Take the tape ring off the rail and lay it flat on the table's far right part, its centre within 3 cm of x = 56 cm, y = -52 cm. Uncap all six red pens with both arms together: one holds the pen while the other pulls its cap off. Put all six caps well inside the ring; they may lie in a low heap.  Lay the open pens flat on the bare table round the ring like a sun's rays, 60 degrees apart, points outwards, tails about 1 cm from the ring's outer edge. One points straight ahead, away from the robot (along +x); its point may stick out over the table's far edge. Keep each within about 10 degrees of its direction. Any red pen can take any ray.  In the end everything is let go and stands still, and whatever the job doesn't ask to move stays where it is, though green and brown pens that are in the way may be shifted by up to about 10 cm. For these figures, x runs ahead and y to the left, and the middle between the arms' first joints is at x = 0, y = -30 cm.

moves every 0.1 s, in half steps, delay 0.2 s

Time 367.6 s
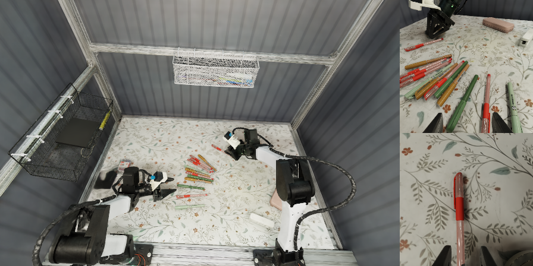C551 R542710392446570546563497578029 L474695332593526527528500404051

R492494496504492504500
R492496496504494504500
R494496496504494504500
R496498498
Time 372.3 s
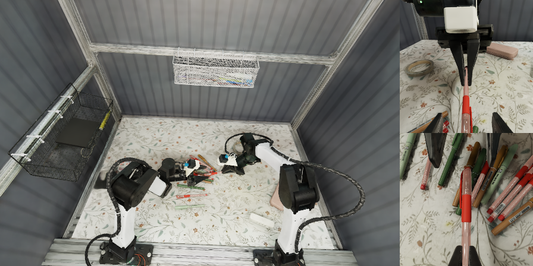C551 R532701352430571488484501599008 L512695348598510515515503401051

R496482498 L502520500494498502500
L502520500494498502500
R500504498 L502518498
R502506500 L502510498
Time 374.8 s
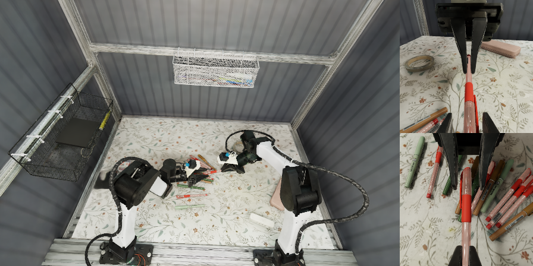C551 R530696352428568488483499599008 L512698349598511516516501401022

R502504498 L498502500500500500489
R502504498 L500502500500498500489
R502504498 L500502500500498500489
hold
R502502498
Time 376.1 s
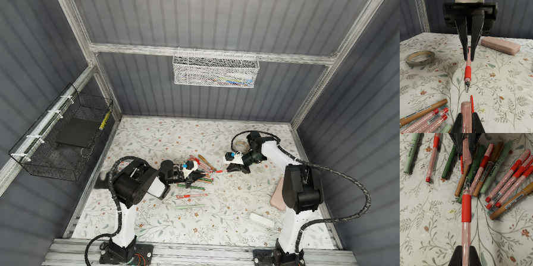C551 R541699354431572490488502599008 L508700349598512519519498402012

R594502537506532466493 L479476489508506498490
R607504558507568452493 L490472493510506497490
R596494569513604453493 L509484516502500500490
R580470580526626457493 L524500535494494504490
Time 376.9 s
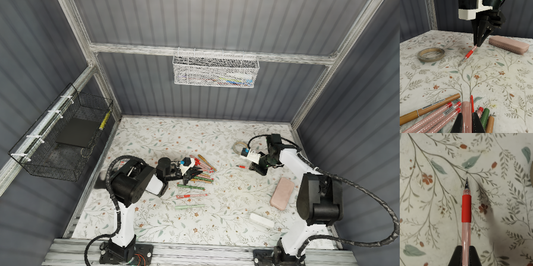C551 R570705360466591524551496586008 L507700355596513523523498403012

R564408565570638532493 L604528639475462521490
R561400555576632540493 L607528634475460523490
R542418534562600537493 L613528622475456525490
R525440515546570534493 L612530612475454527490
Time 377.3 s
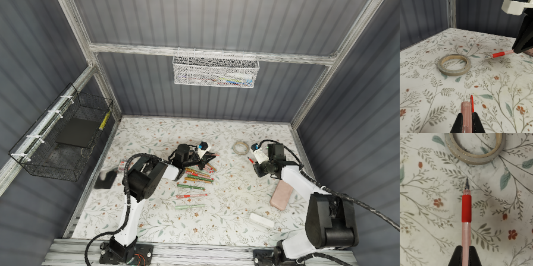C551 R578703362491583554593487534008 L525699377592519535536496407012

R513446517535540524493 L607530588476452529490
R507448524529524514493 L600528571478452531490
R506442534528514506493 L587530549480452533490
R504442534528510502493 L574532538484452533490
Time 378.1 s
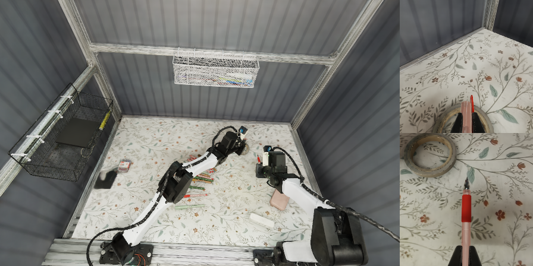C551 R582700361502574567600500497008 L566697397570535562567498426012

R501478516510502499493 L486576501489496515490
R501488510 L476576503487498515490
R500494504 L480550503491500511490
R500496502 L482534503492500508490
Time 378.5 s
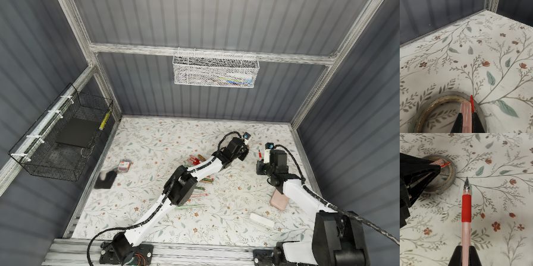C551 R582695364503569572600500495008 L568707395566542562569500428012

R500496502 L484526505494498506490
R500496502 L486522505494500506490
L488520505496500506490
L488520503496500506490
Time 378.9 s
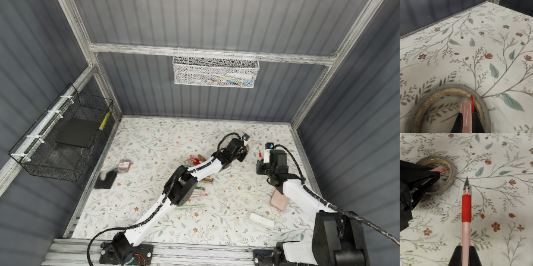C551 R582695364504569573600500495008 L568710395565544562569500428012

L490518505
L492512502
L496508500
hold
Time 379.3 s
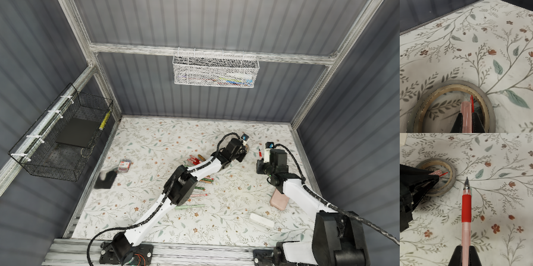C551 R582694364504568573600500495008 L566712395564547562570500428012

hold
hold
hold
hold
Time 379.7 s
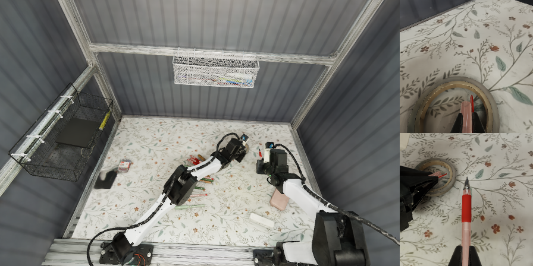C551 R582694364504568573600500495008 L566713395563547561570500428012

hold
hold
hold
L502496500
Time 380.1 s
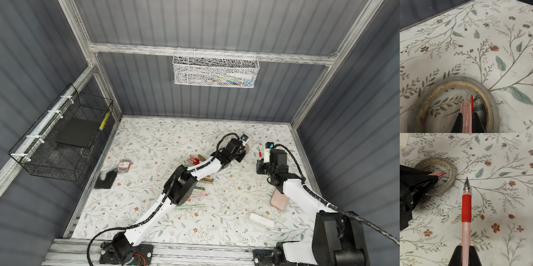C551 R582695364504569573600500495008 L566713395563548561570501428012

L502496500
L502496500
L502496500
L502496500
L502496500
L502496500
L502496500
L502496500500500498514
L502496500500500498513
L502496500500500498511
hold
L502496500
L502496500
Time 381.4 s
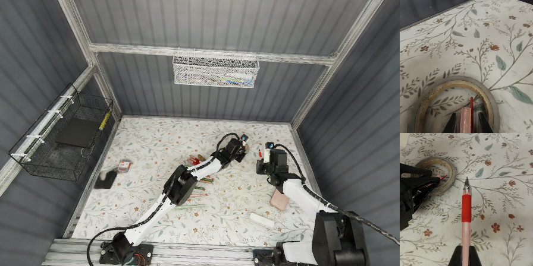C551 R582695364504569573600500495008 L566713395563548561570501428024

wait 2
L499452510506498494500
L497404520511498487500
L477382523513506487500
R500498502502500500493 L457358526515514489500
R497496522 L413350521518526491500
R494494542500502500493 L385352514518534493500
R489488585 L354384496516538495527
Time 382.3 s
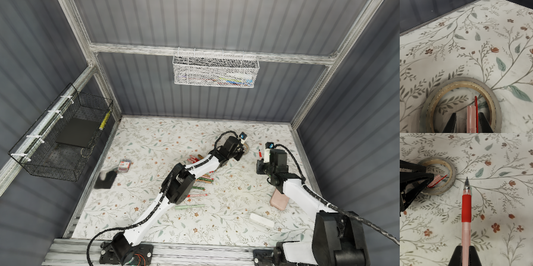C551 R582694364504568573600500495008 L562708396565547559567500426024

R482492611 L343410483512538495527
R473500634498502500493 L341436451510540495514
R470506640500502500493 L348446430510540493500
R466520644500504500493 L359448408510540491500
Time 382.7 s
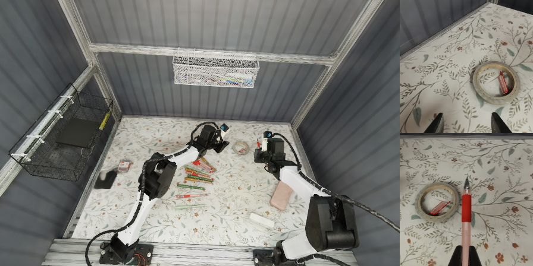C551 R580689380503566575600500496008 L535697398572547551558500419050

R464532644498504500493 L368444395513540487500
R460546644500504500493 L377446379515538483500
R458558641500504500493 L383452368515536481500
R461576620 L394460356515534479500
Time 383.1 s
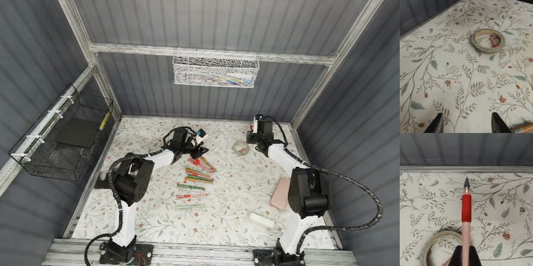C551 R574687406503562578600501496008 L508696385578548540547497412050

R464588604496504498493 L404464347517534477500
R473602562490502499493 L415470338517532475500
R482612529486502499493 L425476332519530475500
R492612500482502497493 L439482337519526475500
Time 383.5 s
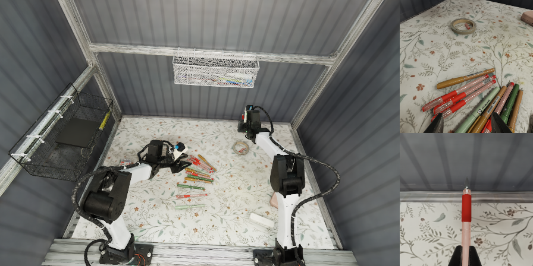C551 R568693428502559581600502496008 L487695362586541532537494407050

R496604492482502497493 L449488345519522475500
R499592488484500497493 L468486392517514481500
R501586486484500497493 L478486433517508489500
R501572486486500499493 L492480470516506493500
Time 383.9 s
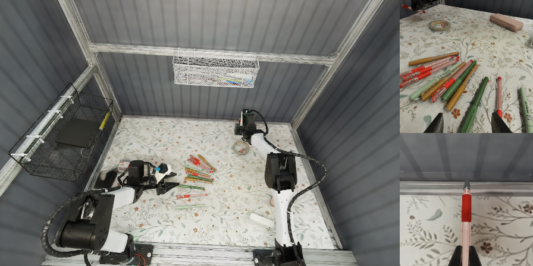C551 R566705430502563577600501496008 L476697337591530527530494405050

R501564488488500499493 L497484484510506495500
R499558488490500499493 L499488488506506496500
R499556488490500499493 L499490488504504498500
R501558488490500499493 L499492490
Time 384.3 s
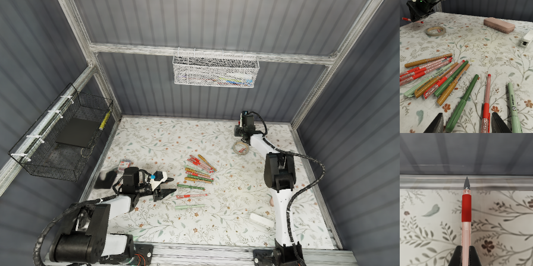C551 R566708430503565576600501496008 L474695333592526528529498404050

R501556488490500499493 L499492490
R499552488490500499493 L499496490
R500538492492500498493 L499500490
R500516496 L500502492
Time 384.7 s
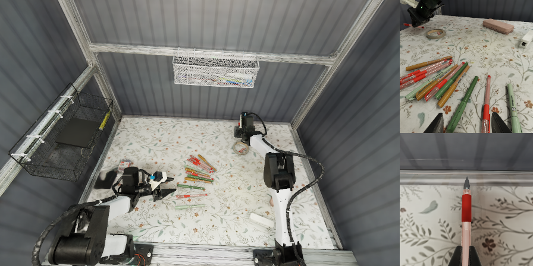C551 R567711429503566575600501496008 L474694332593525528528501404050

L500502496
R500494500
R500494500
R500494500
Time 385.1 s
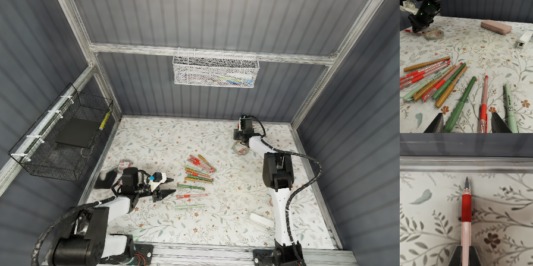C551 R567716428503568573600500496008 L474694331593525527528500404050

R500494500
R500494500
R500494500
R500494500
R500494500
R500494500
R500494500
R500496500
R500496500
R500494500
R500496500
R500496500
R500496500502500500515
R500496500502500500515
R500496500502500500512
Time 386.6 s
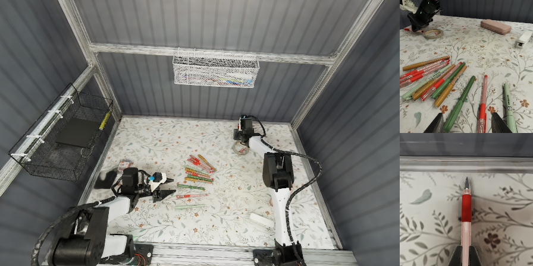C551 R567716428503568573600500496009 L474694331593525526528499404050

R500494500
R500496500
R500494502
R500494502
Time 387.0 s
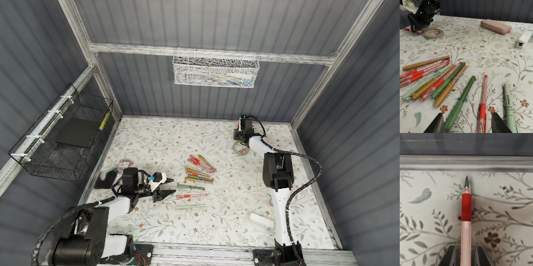C551 R567716428503569573600500496021 L474694331593525526528499404050

R500494502
R496454506508500502500
R495414512516500503500
R476388509520492503500
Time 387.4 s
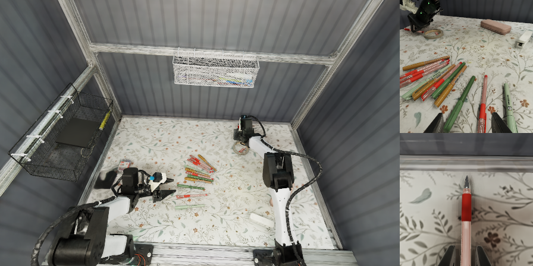C551 R567716428503568573600500496021 L474694331593525526528499404050

R460376504522486505500
R425392482520468501500
R396416464516454499500
R368456439510442495484
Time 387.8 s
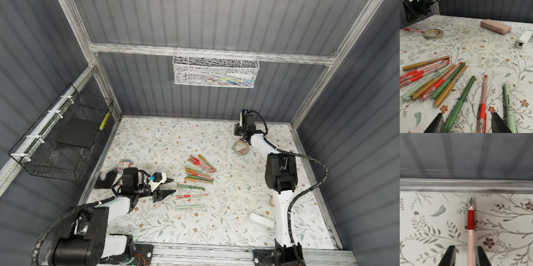C551 R564701428501562578600501498021 L474694331593525526528499404050

R352476426508434496484
R351492410506430496493
R354496402508430496500
R366494391510430497500
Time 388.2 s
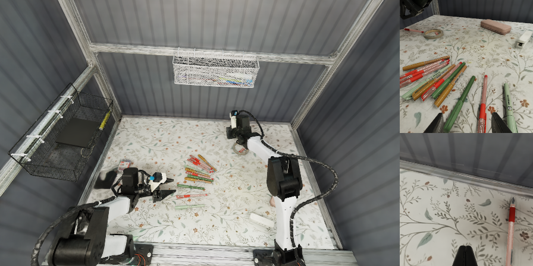C551 R545696417482561577597499524002 L474694331593525526528499404050

R372492387510430499500
R381490378512430499500
R387494372512432501500
R405506373508436502500
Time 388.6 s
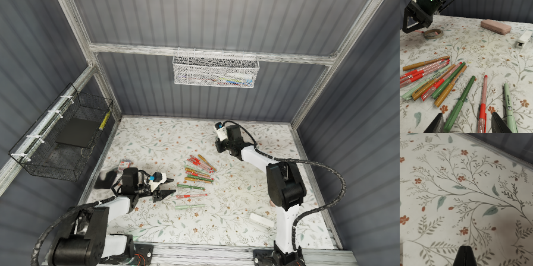C551 R526700397459564566583497555001 L474694331593525526528499404050

R419516378504442502500
R449538419498462500500
R473558453492478496500
R485542487494490498500
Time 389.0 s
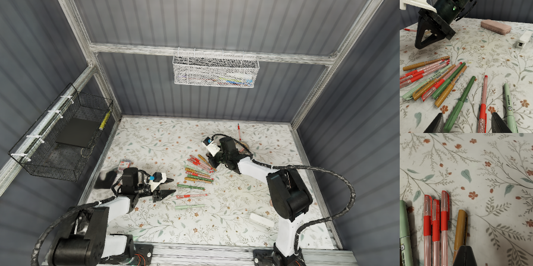C551 R512703376444565551564496577001 L474694331593525527528500404050

R490530499496494500500
R492530498496494500500
R492528498496494500500
R492528498496494500500
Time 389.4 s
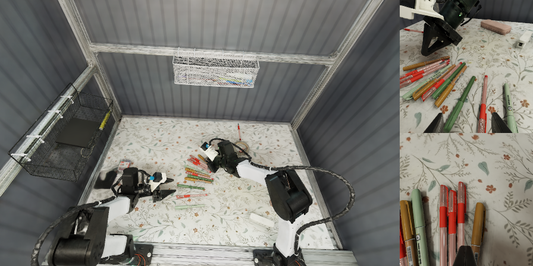C551 R511706373442566548561495579001 L474694331593525527528500404050

R492530498496494500500
R494524498496494500500
R494512498
R494498502
R496492504
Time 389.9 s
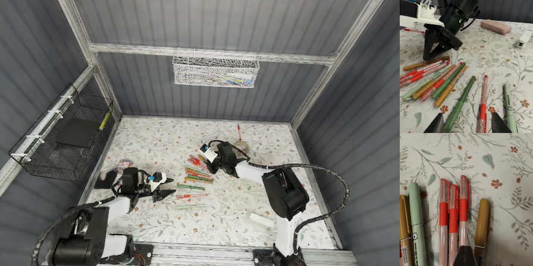C551 R510710372442568545559497581001 L474694331593525527528500404050

R498494504
R498494504
R500494504
R500494504
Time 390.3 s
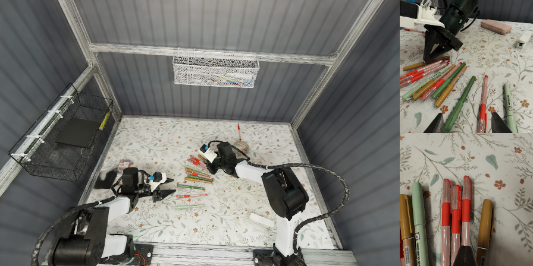C551 R510710372441567544558497582001 L474694331593525527528500404050

R500496504
R500496504
hold
hold
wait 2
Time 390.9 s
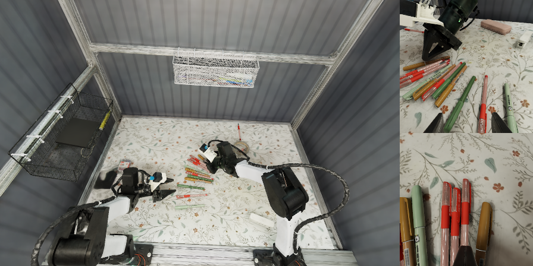C551 R510709372441567545558497581001 L474694331593525527528500404050

R502514498496502498500
R504526496494502498500
R504536494492502496500
R506540494492502496500
R506542492492500494500
R506544492490500495500
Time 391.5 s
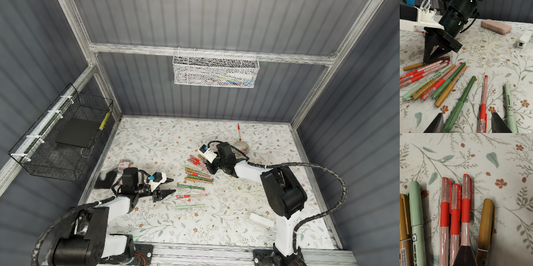C551 R510712372441568543558498582001 L474694331593525527528500404050

R505544490490502495522
R509550485488502495522
R511548483488502493512
R511532485490502495500
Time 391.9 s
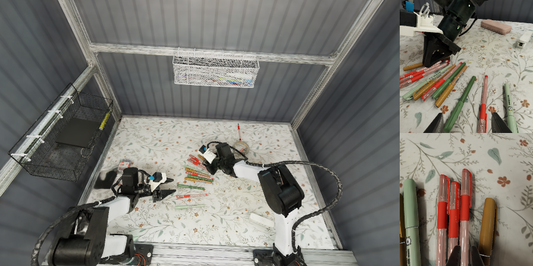C551 R509715372441569543558498582017 L474694331593525527528500404050

R513540483490502493500
R513548481488502493500
R513548481488502493477
R515548479486502493477
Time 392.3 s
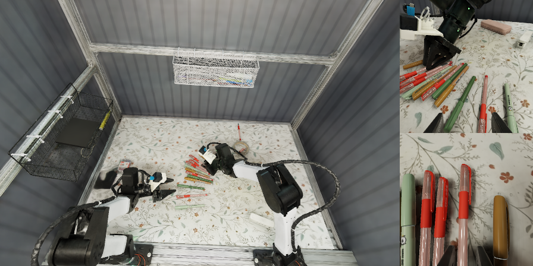C551 R509716372441569542558499582023 L474694331593525527528500404050

R517548479485504491492
R519548479485504489493
R517548479487504489493
R519548479487504489493
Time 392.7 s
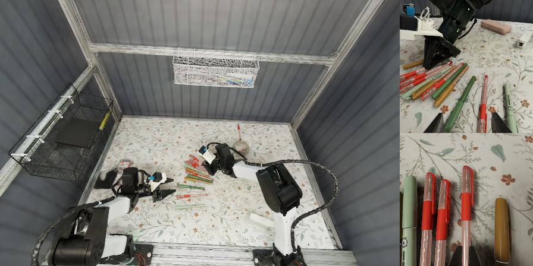C551 R509716373440568542557499582008 L474694331593525527528500404050

R519546481487504491493
R517546479487502491493
R517546479485502491493
R517500479494498492493
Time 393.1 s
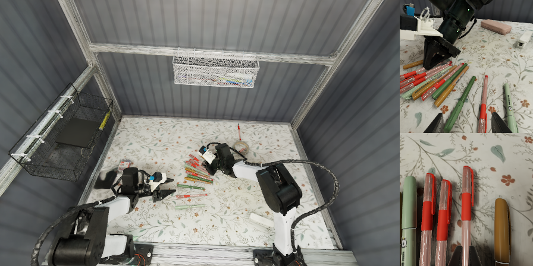C551 R508716373440568542557499582008 L474694331593525527528500404050

R517454479502492494493
R536434454503464486493 L498496504502498500500
R550412431505438480493 L496492508506498500500
R564404416503416486493 L520484539510498495500
R563400408502404494493 L544478568514500491500
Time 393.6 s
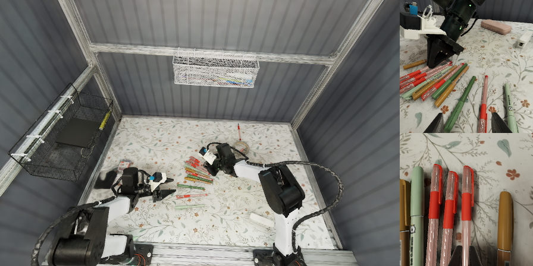C551 R512715369441572536551498586008 L474694332593525527528500404050

R558418393492404508493 L577484584513504485500
R555440377481406519493 L597484585513506481500
R551444401487424527493 L608492570511506477500
R546442433494442530493 L613496556509506475500
